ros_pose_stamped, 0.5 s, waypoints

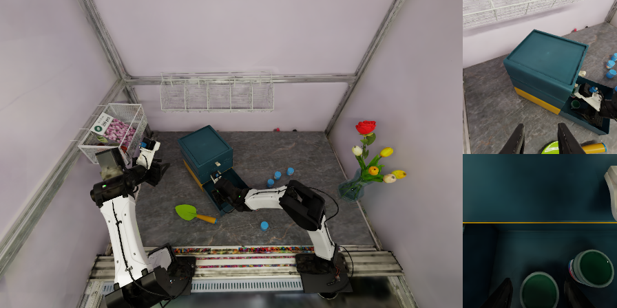R 326 119 41, 61 43 -66, 57 -82 0, 48. L 281 306 330, 75 -42 -51, -48 -88 1, 34. Camera -126 70 891, 62 -2 -78, -2 -100 1
right_pose: {position: {x: 0.3262, y: 0.1194, z: 0.0410}, orientation: {x: -0.871, y: -0.273, z: -0.391, w: 0.122}}
right_gripper: {position: 0.0477}
left_pose: {position: {x: 0.2810, y: 0.3060, z: 0.3305}, orientation: {x: 0.841, y: -0.214, z: 0.481, w: 0.127}}
left_gripper: {position: 0.0339}

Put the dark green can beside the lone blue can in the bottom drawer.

right_pose: {position: {x: 0.2929, y: 0.0703, z: 0.1118}, orientation: {x: -0.906, y: -0.216, z: -0.354, w: 0.081}}
right_gripper: {position: 0.0535}
left_pose: {position: {x: 0.2810, y: 0.3059, z: 0.3305}, orientation: {x: 0.841, y: -0.214, z: 0.481, w: 0.127}}
left_gripper: {position: 0.0341}
